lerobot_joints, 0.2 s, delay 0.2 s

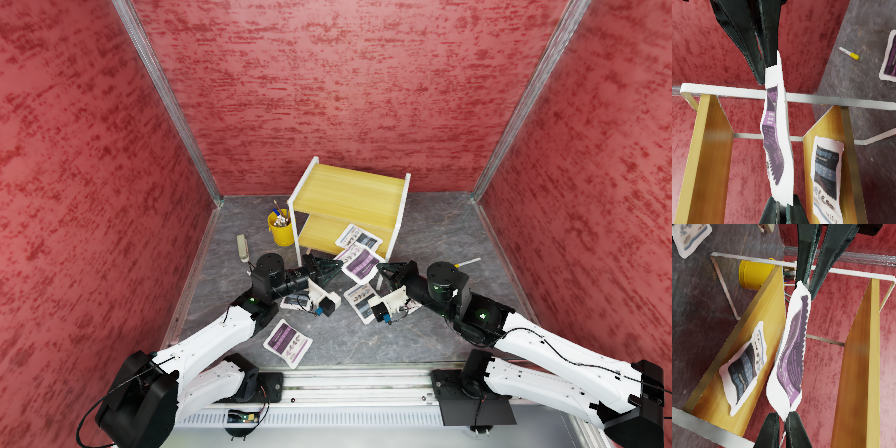R joints 52 49 38 -7 7 -93, 221 -62 262, 69 65 -31, 15 29 94, 3. L joints -31 60 27 27 35 87, 238 47 249, 40 -91 -9, -13 4 -99, 3. Camera -128 53 863, 64 0 -77, -1 -100 -1
{"right_j1.pos": 52.2, "right_j2.pos": 48.8, "right_j3.pos": 38.5, "right_j4.pos": -7.4, "right_j5.pos": 7.4, "right_j6.pos": -92.8, "right_grip.pos": 3, "left_j1.pos": -30.7, "left_j2.pos": 60.0, "left_j3.pos": 27.1, "left_j4.pos": 27.5, "left_j5.pos": 35.0, "left_j6.pos": 87.2, "left_grip.pos": 3}

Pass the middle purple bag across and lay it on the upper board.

{"right_j1.pos": 52.3, "right_j2.pos": 48.4, "right_j3.pos": 38.5, "right_j4.pos": -9.5, "right_j5.pos": 7.4, "right_j6.pos": -94.1, "right_grip.pos": 38, "left_j1.pos": -31.2, "left_j2.pos": 60.5, "left_j3.pos": 27.5, "left_j4.pos": 26.3, "left_j5.pos": 35.3, "left_j6.pos": 88.2, "left_grip.pos": 0}
